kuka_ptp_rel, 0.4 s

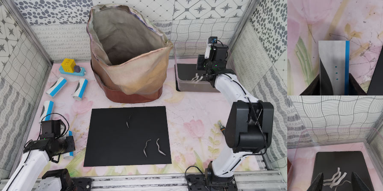R joints -3 100 76 -4 2 1, 526 -338 217, 87 -9 -49, -10 -100 0, 43. L joints 5 49 21 -41 -5 -7, 176 331 35, 33 9 -94, 24 -97 -1, 41. Camera -88 -40 850, 54 1 -84, -3 -100 -3

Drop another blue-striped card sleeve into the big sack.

R: PTP_REL {A1 0.00, A2 -0.04, A3 -0.25, A4 0.21, A5 -0.01, A6 -0.03}
R: GRIP(43.9)
L: PTP_REL {A1 -1.55, A2 -4.02, A3 8.68, A4 -11.59, A5 0.13, A6 -1.36}
L: GRIP(39.9)
